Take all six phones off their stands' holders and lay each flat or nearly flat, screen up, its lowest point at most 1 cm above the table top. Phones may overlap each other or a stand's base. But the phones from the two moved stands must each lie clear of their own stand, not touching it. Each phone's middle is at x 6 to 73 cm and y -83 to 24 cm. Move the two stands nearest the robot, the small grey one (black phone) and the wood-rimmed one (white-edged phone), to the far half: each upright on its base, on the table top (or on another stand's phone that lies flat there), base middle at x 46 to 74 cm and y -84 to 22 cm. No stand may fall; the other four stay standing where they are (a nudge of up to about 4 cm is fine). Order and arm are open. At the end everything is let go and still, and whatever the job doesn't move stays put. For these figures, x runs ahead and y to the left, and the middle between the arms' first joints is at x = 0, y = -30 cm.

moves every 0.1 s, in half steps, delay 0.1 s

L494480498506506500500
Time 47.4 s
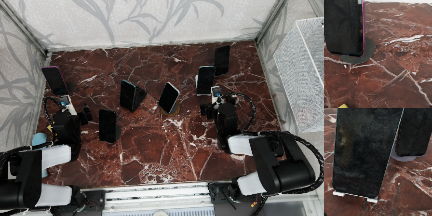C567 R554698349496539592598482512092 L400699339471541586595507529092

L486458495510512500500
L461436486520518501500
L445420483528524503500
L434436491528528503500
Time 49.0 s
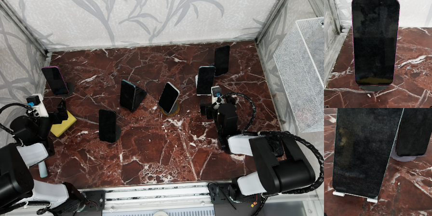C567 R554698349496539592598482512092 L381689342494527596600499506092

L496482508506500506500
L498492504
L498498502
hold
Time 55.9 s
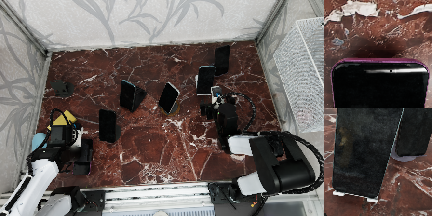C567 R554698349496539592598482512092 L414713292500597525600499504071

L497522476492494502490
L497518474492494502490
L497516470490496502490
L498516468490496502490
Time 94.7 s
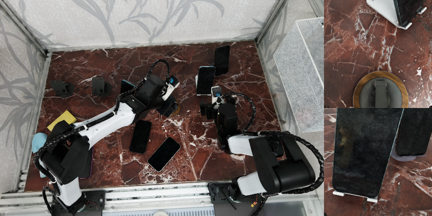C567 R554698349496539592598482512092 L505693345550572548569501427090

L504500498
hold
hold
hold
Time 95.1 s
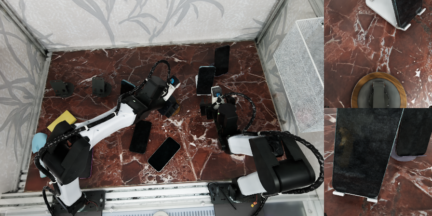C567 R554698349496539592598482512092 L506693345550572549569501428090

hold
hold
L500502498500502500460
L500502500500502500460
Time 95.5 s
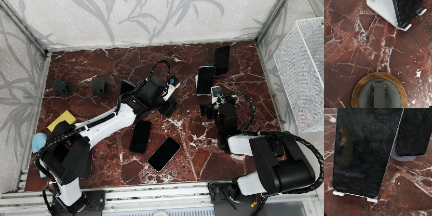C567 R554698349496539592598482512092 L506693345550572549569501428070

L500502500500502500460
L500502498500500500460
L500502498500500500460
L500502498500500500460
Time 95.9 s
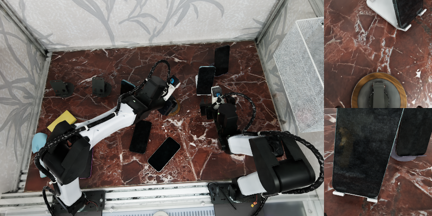C567 R554698349496539592598482512092 L506693345550572549569501428068

L500490498
L500478498
L500456500
L500432502
L492412532504496496490
L485398559508492492490
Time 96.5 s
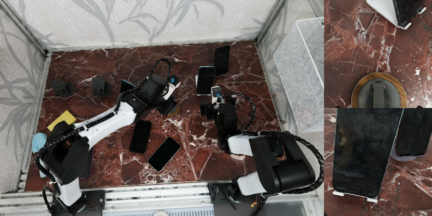C567 R554698349496539592598482512092 L506689345548574547569501428068

L475420597508490492490
L462458624506488496490
L460508620500492502490
L463542596494496506490
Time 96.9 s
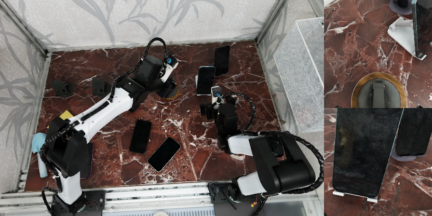C567 R554698349496539592598482512092 L502681365547569555575502434068

L477546557492500508490
L490532540496504504490
L501510520
L505498514502506498490
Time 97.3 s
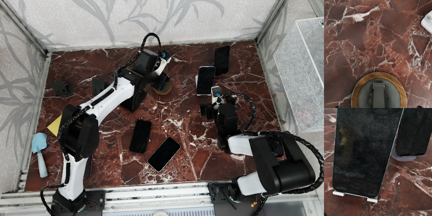C567 R554698349496539592598482512092 L498692373542574552576501436068

L506494508504504498490
L506496508
L504496506
L502496504
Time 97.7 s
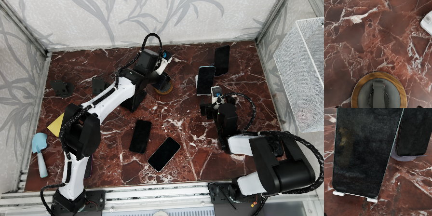C567 R554698349496539592598482512092 L499693373543574552576501435068

L502496504
L502496504
L502496504
L502496504
L502496502
L500496502
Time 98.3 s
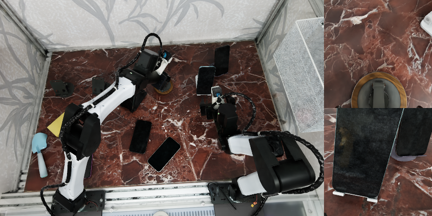C567 R554698349496539592598482512092 L499693373543574552576502435068

L500496502
hold
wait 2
L500496502
L500496502500500498524
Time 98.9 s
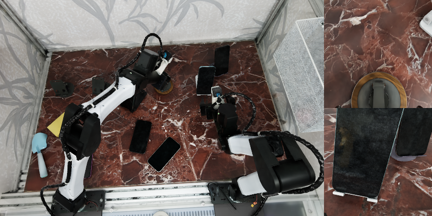C567 R554698349496539592598482512092 L499693373544573552575502434068

L500496502500500498524
L500496502500500500522
hold
L498502498
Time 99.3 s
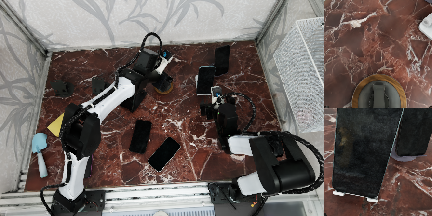C567 R554698349496539592598482512092 L499691374545572553575502434090

L496508496
L496510494
L491494490
L485478483
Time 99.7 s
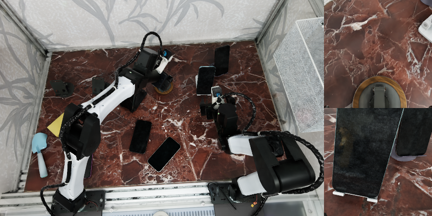C567 R554698349496539592598482512092 L499691374545572553575502434090

L470454468
L456430456500498500500
L433408435504496496500
L420394422506496492500
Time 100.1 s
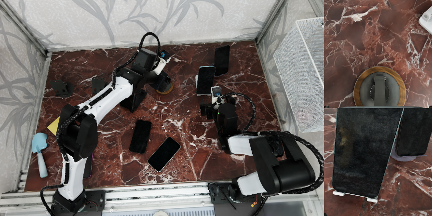C567 R554698349496539592598482512092 L494688369543574551576501435090

L410400411508496490500
L406412409510496491500
L403434403512496491500
L401448403513496489500
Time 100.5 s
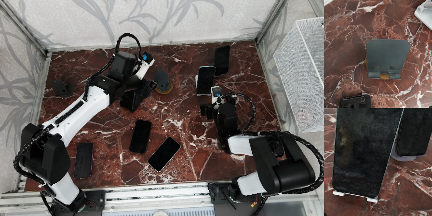C567 R554698349496539592598482512092 L478675355543572555578500438090

L396464407515496487500
L394474411517496487500
L402500423517496489500
L413520434515498489500
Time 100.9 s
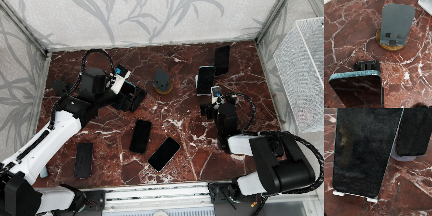C567 R554698349496539592598482512092 L458672340543567561582499443090

L442538463512498493500
L465550484508498494500
L494538504508502494500
L507524512508502496500
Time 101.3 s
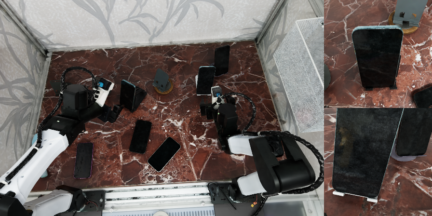C567 R554698349496539592598482512092 L450679335542565563584498445090

L509514512508502496500
L506510504506502498500
L504508496
L504510492
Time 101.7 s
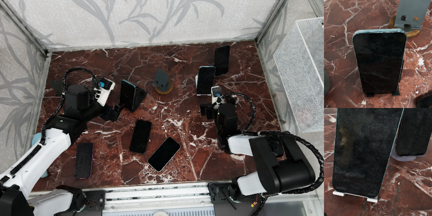C567 R554698349496539592598482512092 L450679338543562565584499445090

L502512492
L502512490
L502510492
L502502496
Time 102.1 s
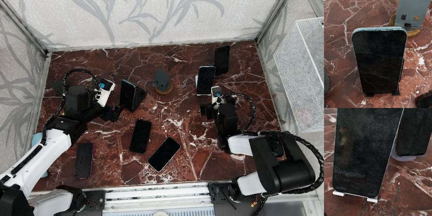C567 R554698349496539592598482512092 L450681337543563565584499445090

hold
L500496500
hold
hold
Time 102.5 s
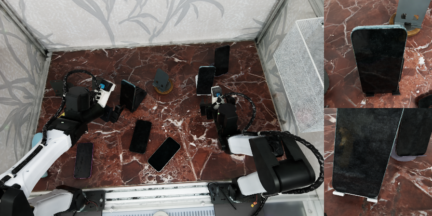C567 R554698349496539592598482512092 L450681337543562565584499445090

L502496498
L502496498
hold
hold
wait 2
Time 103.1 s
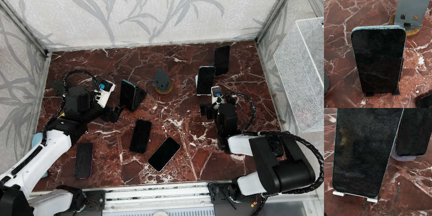C567 R554698349496539592598482512092 L450681337543562565583500445090

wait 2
L511506515500498498500
L522512531500496498500
L539524556502492498500
L548534578502488498500
L542524586506488498500
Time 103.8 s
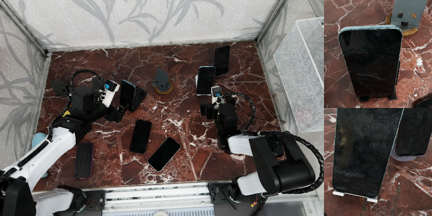C567 R554698349496539592598482512092 L456687340544564563583498444090

L532508582510488496500
L519496569512490497500
L515494557510492496500
L512494545508494496500
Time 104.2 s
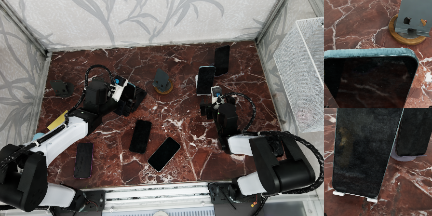C567 R554698349496539592598482512092 L460691348542563565584499446090

L510496537506494498500
L509494528506494498500
L507494526504494498500
L505492524504494498500
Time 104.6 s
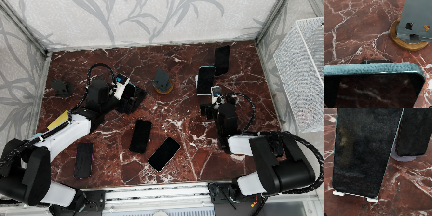C567 R554698349496539592598482512092 L461691350543562566585499447090

L503494524504496498500
L503494522
L503494522
L501494518
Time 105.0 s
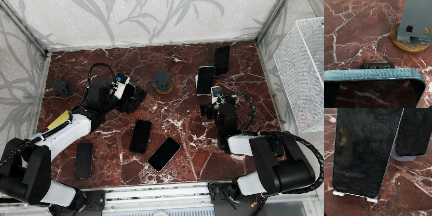C567 R554698349496539592598482512092 L461691351542561567585499447090

L499496512
L500498506
hold
hold
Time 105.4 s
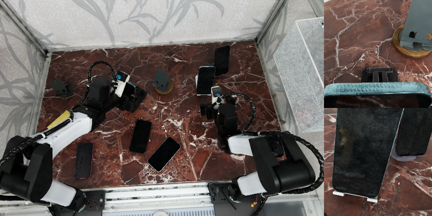C567 R554698349496539592598482512092 L461690353542560568585499448090

hold
hold
L500500500498500500460
L500500498498500500460
L500500498498500502460
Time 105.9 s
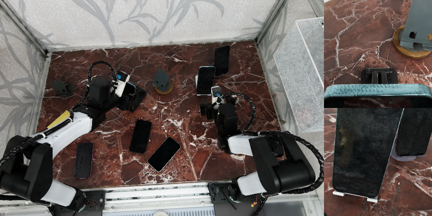C567 R554698349496539592598482512092 L461690353542560568586499448071

L498500498500500502460
L498500498500500502460
L500500498500500500460
L500488498
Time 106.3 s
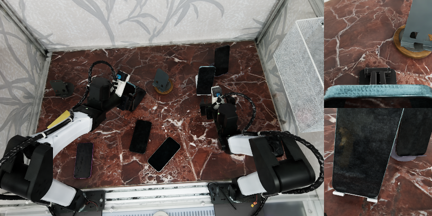C567 R554698349496539592598482512092 L461690353542561568586499448071

L500476498
L500452498
L500430498
L493414486496490504490
L483408471490480507490
